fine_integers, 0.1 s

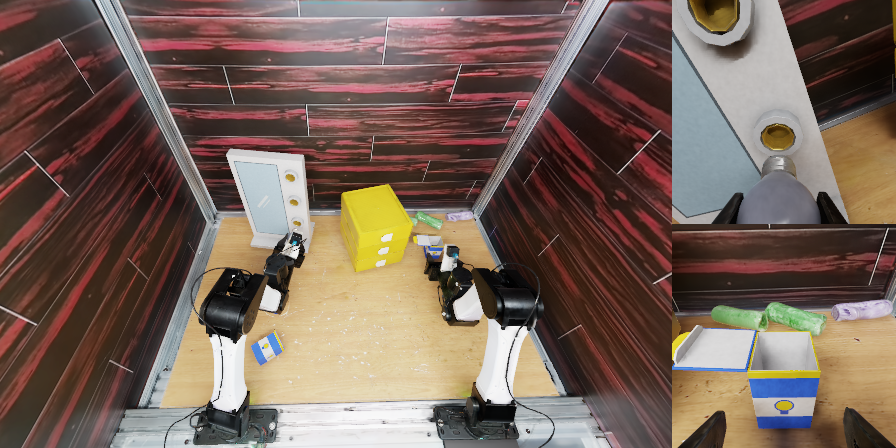R 481 -324 67, 98 -4 -17, -5 -100 -1, 68. L 516 194 130, 99 -14 -4, -14 -92 -35, 42. Camera -76 60 882, 66 -2 -75, -2 -100 1
48081,-32418,6662,23846,-635,20068,6812,51610,19441,12988,-20896,5332,-20667,4194

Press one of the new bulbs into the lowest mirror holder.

48088,-32412,6660,23848,-634,20068,6830,51708,19251,13698,-20700,5237,-21054,3458
